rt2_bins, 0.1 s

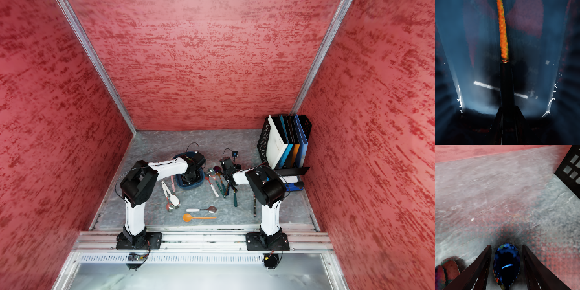R 420 -161 27, 75 -14 -65, -19 -98 0, 47. L 310 88 18, 13 5 -99, 34 -94 0, 16. Camera -131 -58 901, 64 -1 -77, 0 -100 1

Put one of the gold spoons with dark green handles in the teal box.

0 128 128 128 128 128 128 132 128 128 128 128 128 128 255
